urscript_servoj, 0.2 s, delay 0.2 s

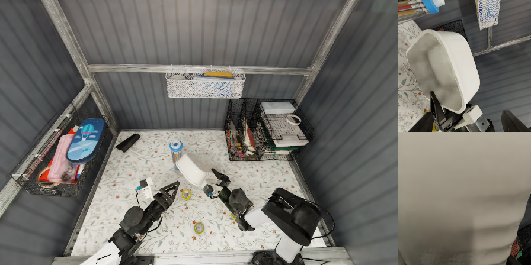R joints 43 103 22 79 9 -44, 320 -34 149, 83 56 -3, 42 -59 69, 64. L joints -39 42 9 34 -1 -72, 236 114 226, 78 -62 2, -20 -21 96, 71. Camera -53 37 871, 67 -3 -74, -3 -100 2
servoj([0.7500, 1.7919, 0.3922, 1.3872, 0.1635, -0.7753]) # right
rq_move(72) # right
servoj([-0.6766, 0.7293, 0.1508, 0.6017, -0.0154, -1.2528]) # left
rq_move(52) # left

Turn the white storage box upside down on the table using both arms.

servoj([0.5392, 1.8301, 0.4961, 1.2327, -0.2312, -1.1641]) # right
rq_move(191) # right
servoj([-0.5603, 0.7729, 0.2735, 0.2940, 0.2223, -0.9071]) # left
rq_move(50) # left
